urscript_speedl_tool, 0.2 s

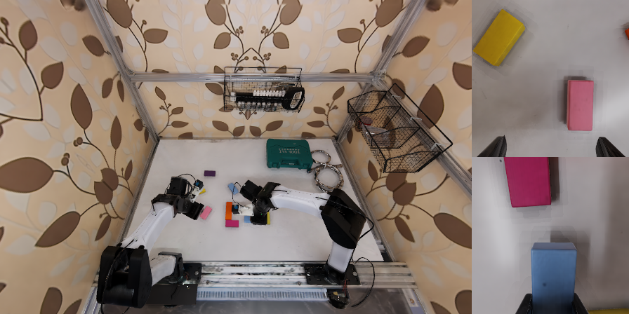R 77 849 334, -14 99 0, 11 1 99, 28. L -194 814 377, 20 91 36, 87 0 -49, 73. Camera 889, -1 77 63, 100 1 0

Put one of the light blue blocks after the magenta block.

speedl(in_tool([-0.016, -0.018, 0.053, 0.03, -0.01, -0.16]), a=5) # right
rq_move(255) # right
speedl(in_tool([0.000, 0.000, 0.000, 0.00, 0.00, 0.00]), a=5) # left
rq_move(56) # left
